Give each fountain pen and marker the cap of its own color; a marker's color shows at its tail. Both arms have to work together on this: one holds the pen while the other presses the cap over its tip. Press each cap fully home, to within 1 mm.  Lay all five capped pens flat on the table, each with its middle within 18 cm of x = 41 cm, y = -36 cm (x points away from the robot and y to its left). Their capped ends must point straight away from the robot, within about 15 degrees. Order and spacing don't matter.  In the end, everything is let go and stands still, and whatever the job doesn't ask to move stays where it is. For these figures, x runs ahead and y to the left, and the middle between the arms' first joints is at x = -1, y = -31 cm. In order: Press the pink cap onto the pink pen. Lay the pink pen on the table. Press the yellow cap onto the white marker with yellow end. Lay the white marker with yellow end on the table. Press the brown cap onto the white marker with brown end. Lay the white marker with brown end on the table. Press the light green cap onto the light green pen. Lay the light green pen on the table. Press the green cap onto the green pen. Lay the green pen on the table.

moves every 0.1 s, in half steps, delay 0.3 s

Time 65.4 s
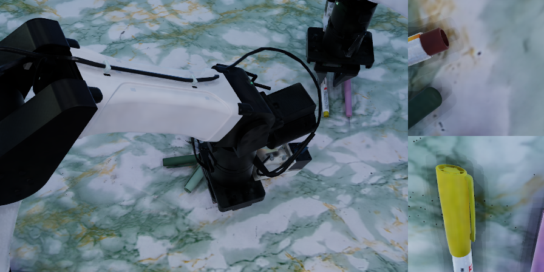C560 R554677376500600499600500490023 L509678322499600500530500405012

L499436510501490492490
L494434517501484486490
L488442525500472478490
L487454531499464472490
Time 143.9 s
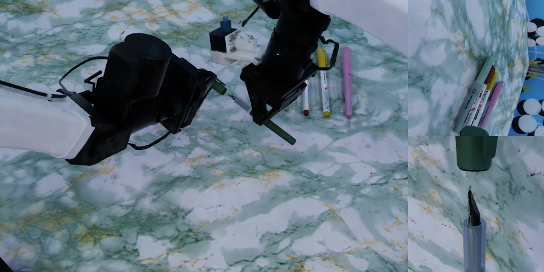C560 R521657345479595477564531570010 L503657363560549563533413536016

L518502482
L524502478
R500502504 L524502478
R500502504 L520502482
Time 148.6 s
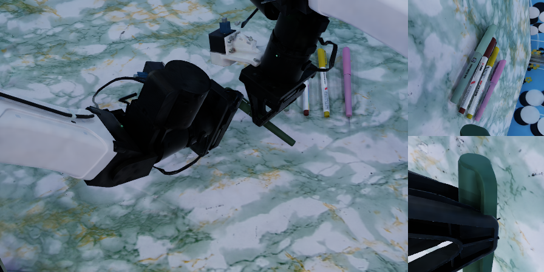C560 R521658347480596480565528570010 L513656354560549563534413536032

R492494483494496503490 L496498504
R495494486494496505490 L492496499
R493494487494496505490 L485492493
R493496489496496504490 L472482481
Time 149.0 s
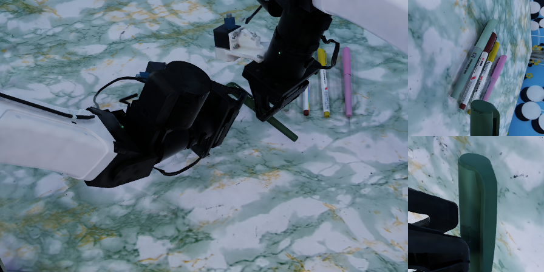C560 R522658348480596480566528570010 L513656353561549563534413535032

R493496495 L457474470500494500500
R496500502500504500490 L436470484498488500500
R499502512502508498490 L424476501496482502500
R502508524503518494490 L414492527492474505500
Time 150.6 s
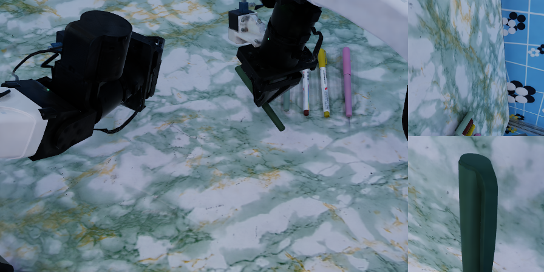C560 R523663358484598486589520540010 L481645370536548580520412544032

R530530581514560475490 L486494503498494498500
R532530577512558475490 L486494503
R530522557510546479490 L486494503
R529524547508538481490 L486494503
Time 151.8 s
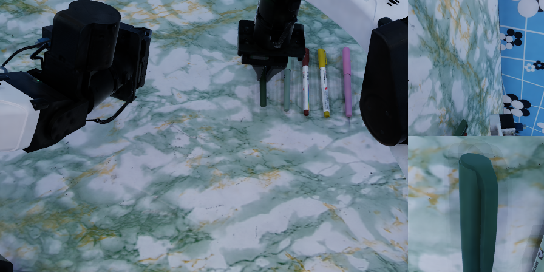C560 R525672376496600497600504495010 L478644372532549581517413546032

R520532520505508491490
R518528520505508491490
R520526518505506491490
R520522518505506491490
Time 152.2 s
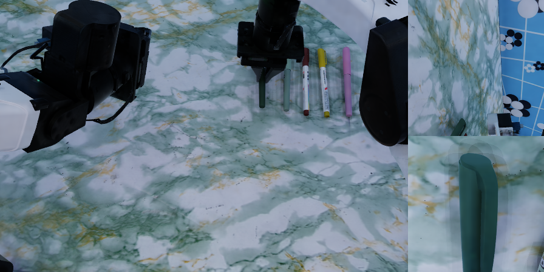C560 R525673376496600497600504494010 L478644372532549581517413546032

R520520518505506491490
R520518518505506491490
R520518518505506491490
R518516516505506491490
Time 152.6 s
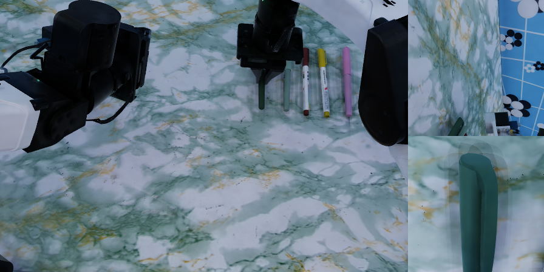C560 R525674376496600497600504493010 L478644372532549581517413546032

R511510511503504494490
R505504506
hold
hold
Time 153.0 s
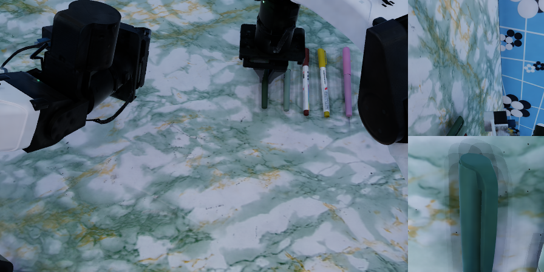C560 R527676378499600499600501491010 L478644372532549581517413546032

hold
hold
hold
hold
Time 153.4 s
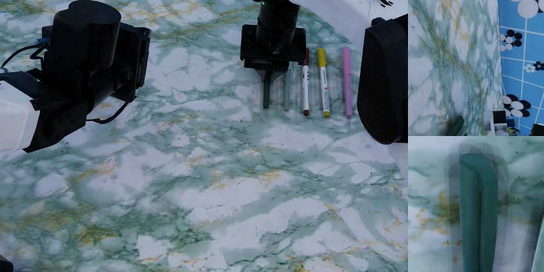C560 R528677378500600500600500491010 L478644372532549581517413546032

hold
hold
hold
R498498500500500502516
R500498500500500502516
R500498500500500502514
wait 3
R498492498
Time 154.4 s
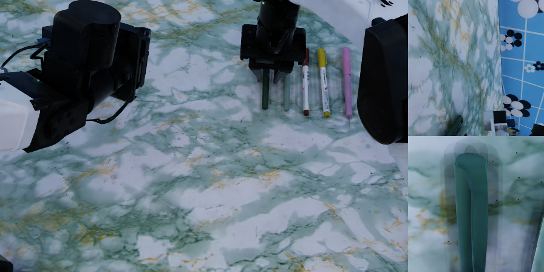C560 R528677378500600500600500491025 L478644372532549581517413546032

R498486498
R500466498
R500448498
R508426497504500502500
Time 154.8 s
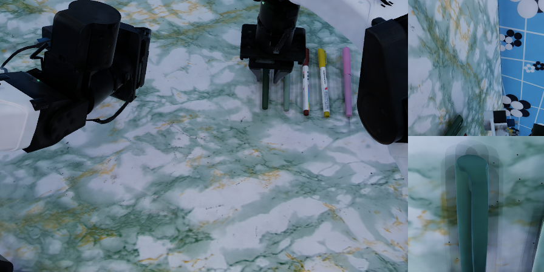C560 R528677379500600500600500491025 L478644372532548581517413545032

R520414494506500503500
R537396486513500505500
R549370489521500508500
R552358493525498510500
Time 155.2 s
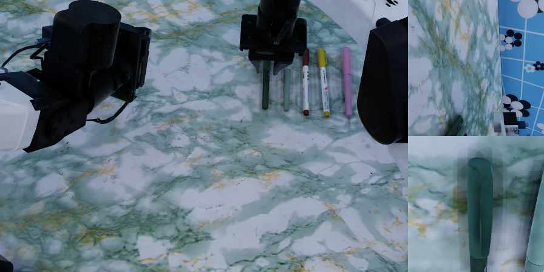C560 R528671379500600501600501490025 L478644372532548581517413545032

R547364503529496511500
R534400503523496508500
R526434497517496504500
R512462497510496503500
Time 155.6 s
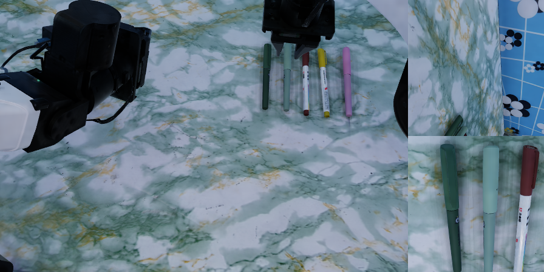C560 R536652378495599511599506489025 L478644372532548581517413545032

R506476495506496501500
R502478498506496501500
R502476500506496501500
R502476500506498501500
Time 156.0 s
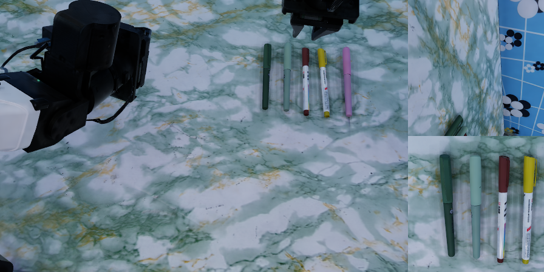C560 R539647377494599515599507490025 L478644372532548581517413545032

R502476500506498501500
R502478500506498503500
R502482500
R500490500
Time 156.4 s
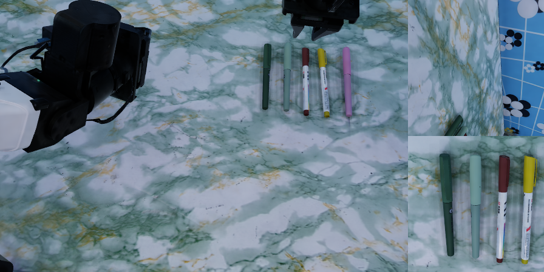C560 R539646377494599515599507491025 L478644372532548581517413545032

hold
R498506502
R498506500
R500506500
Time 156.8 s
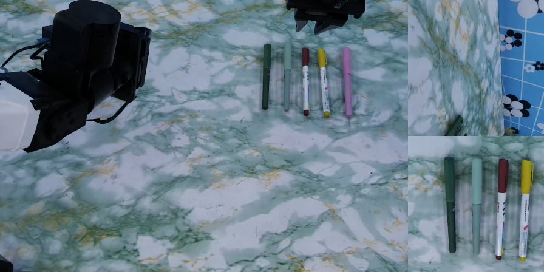C560 R540643377493598518599508492025 L478644372532548581517413545032

R500506500
R500506500
R500506500
R500506500
R500506500
R500506500
R500506500
R500506500
R500506500
R500506500
R500506500
R500504500
R500504500
hold
hold
R500504500
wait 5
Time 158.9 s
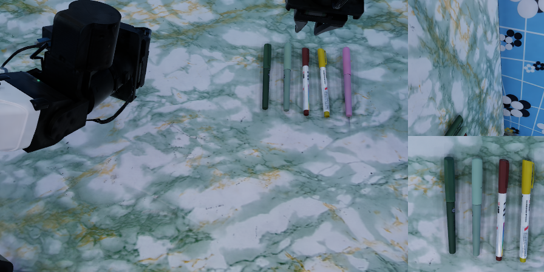C560 R540644377493598518599508492025 L478644372532548581517413545032

hold
hold
hold
hold
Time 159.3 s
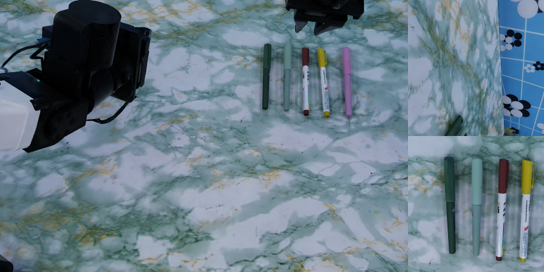C560 R540644377493598518599508492025 L478644372532548581517413545032

done
